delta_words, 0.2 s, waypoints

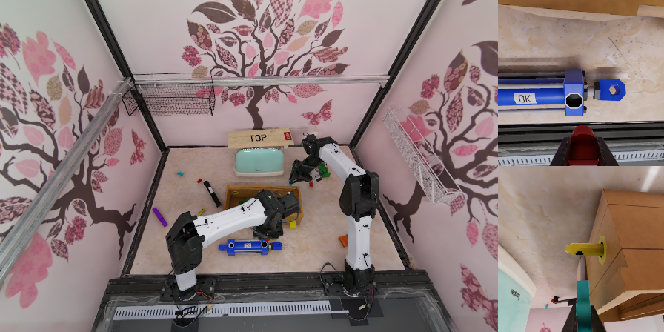R 192 767 540, -50 86 -9, 8 -5 -100, 10. L 61 754 277, 3 100 0, 100 -3 4, 20. Camera 888, -1 77 64, 100 1 0

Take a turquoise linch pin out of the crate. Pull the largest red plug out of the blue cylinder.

R right 11 up 16 away 3 tipaway 3 ccw 2 tipright 4 close 7 L left 11 up 49 away 4 tipaway 1 ccw 3 tipright 2 close 12
